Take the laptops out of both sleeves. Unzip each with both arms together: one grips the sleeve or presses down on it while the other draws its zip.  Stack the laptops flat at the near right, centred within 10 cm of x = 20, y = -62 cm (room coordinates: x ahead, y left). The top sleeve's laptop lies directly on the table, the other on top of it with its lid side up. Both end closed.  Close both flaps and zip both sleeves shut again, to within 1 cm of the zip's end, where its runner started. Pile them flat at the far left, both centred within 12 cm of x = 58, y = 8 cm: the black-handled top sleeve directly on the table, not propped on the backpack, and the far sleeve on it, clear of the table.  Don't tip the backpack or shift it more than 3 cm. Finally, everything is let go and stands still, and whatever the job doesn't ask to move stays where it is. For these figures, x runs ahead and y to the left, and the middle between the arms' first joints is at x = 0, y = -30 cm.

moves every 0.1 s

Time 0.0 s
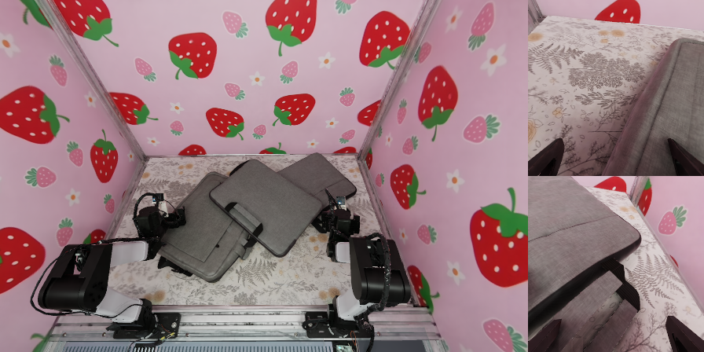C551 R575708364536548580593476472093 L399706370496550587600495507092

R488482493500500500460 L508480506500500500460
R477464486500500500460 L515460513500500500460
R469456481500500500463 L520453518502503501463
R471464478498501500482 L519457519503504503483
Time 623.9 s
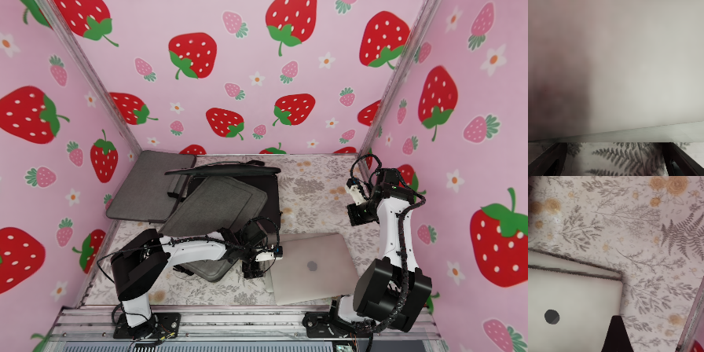C551 R571680344483593532596508526000 L495720318541591501503500400087

L500500500500500500500
L500500500
L497500499
L498501497
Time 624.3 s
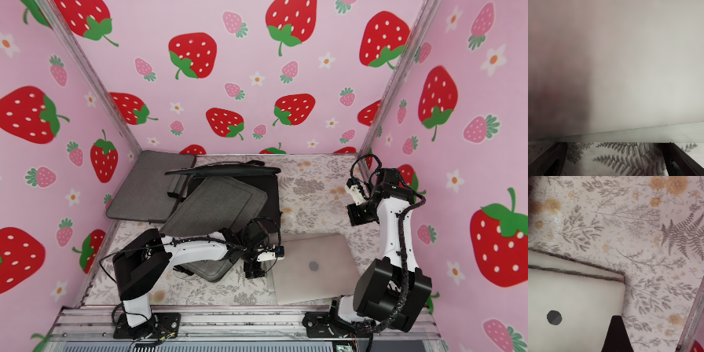C551 R571680344483593532596508526000 L496720318542591502503501400087

L498501497
L497498495498501497500
L495496494497502493500
L496496492498502487500
L497495491498502483500
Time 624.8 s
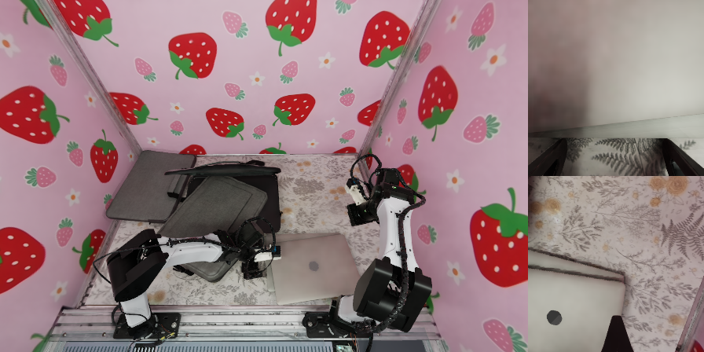C551 R571680344483593532596508526000 L495720318551586502503500400087

L500495491499502480500
L504495492499502478500
L510495493499502483500
L516496494498503489500
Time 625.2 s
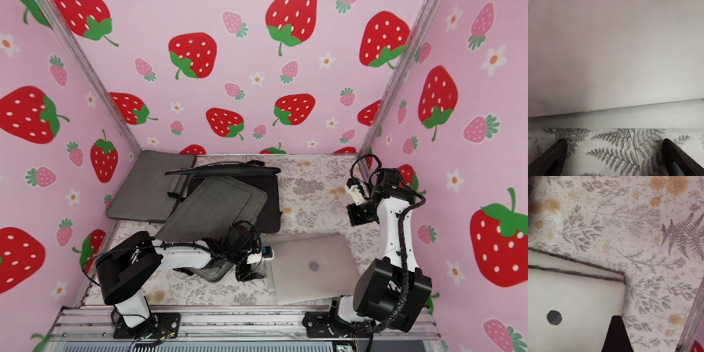C551 R571680344483593532596508526000 L494720317565576502503500400087

L520495495498502494500
L523494496498502496500
L525494496498502497500
L526494496
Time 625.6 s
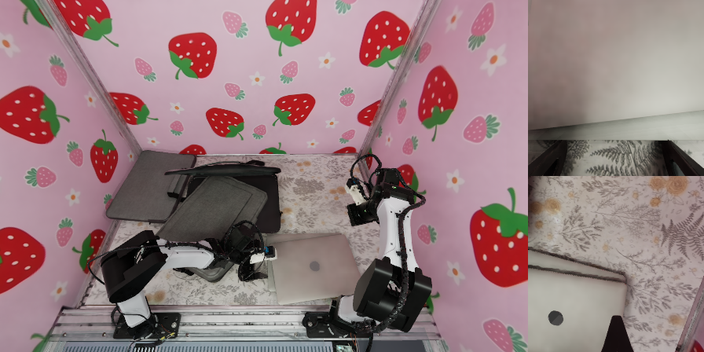C551 R571680344483593532596508526000 L498719317567574501502500400087

L523494496
L523494496
L521494496
L522494496
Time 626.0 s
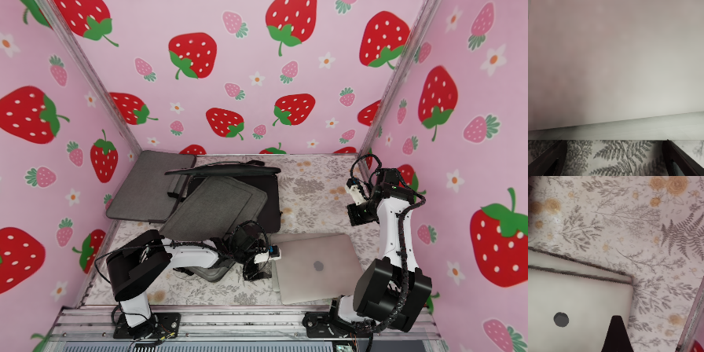C551 R571680344483593532596508526000 L501719317567574501502499400087

L519494496
L519494496
L520495496
L522494496
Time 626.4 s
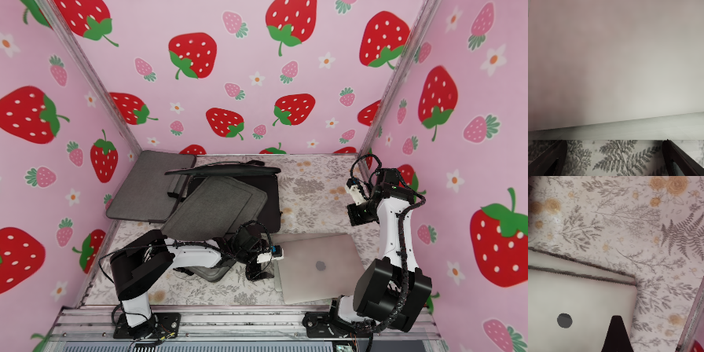C551 R571680344483593532596508526000 L503719317567574501502499400087

L522495496
L518495496
L515495496
L513495496
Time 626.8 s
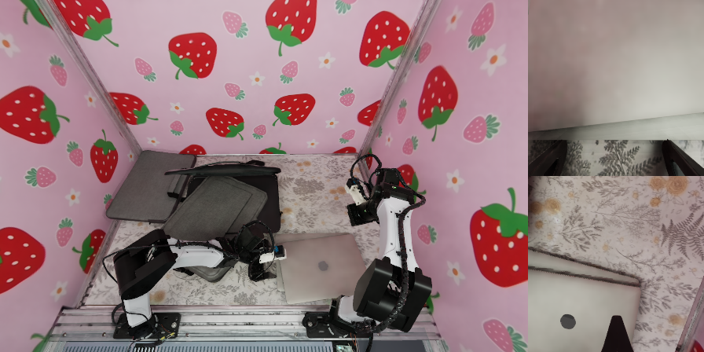C551 R571680344483593532596508526000 L505719317567574501502499400087

L513495496
L511495496
L508495497
L505495498
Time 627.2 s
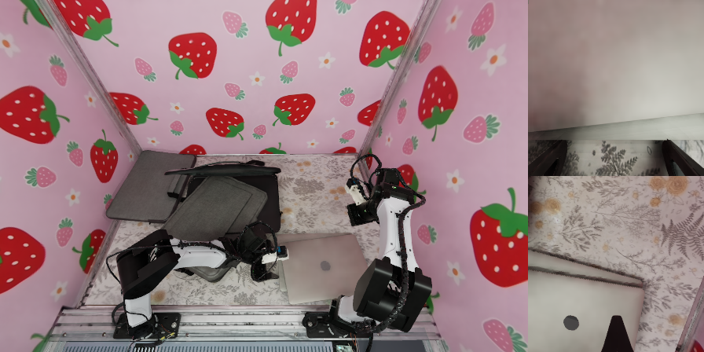C551 R571680344483593532596508526000 L507719316567574500502498400087

L504495498
L503495498
L503496499
L503496499
L503496499
L503496499
L503496499
L502496499
L502496500
L502497500
L502497500
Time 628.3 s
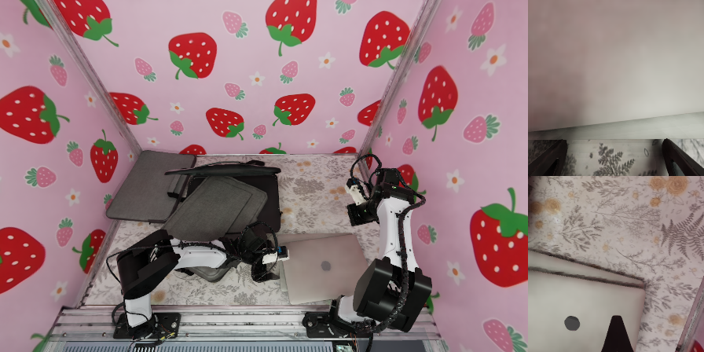C551 R571680344483593532596508526000 L508719316568573499502497400087

L501497501
L501498501
L501498501
L501498501
L501498501
L501498501
L501498501
L501498501
L501498501
L501498501
L501498501
L497496503
L493494505
L493492512
L492491519
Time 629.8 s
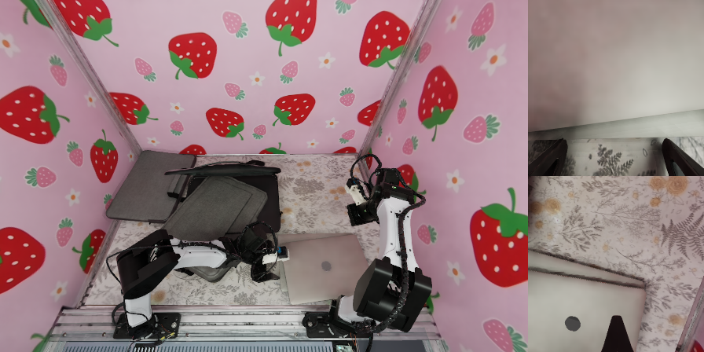C551 R571680344483593532596508526000 L508718316569573498499498400087

L497491519
L500494519
L499505513499496505500
L498514508498495508500
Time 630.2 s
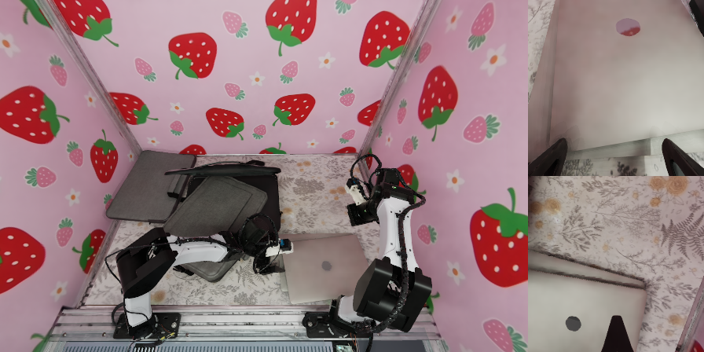C551 R571680344483593532596508526000 L514710320575566499497502400087

L498522505496495510500
L498527504495494511500
L489525502495494512500
L480521502495494512500
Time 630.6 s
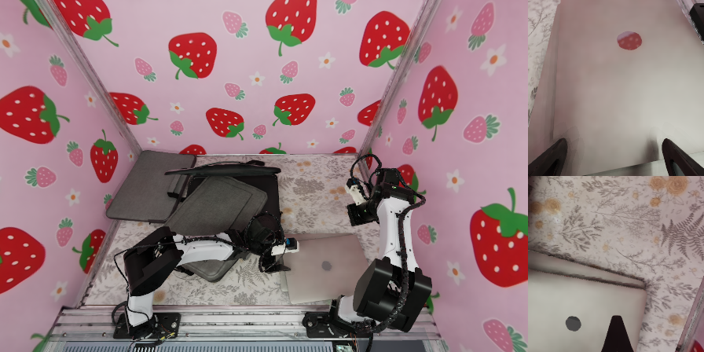C551 R571680344483593532596508526000 L518710320575566498495502400087

L467505504495493515500
L459487505496493517500
L464485505497493515500
L471489509499493511500
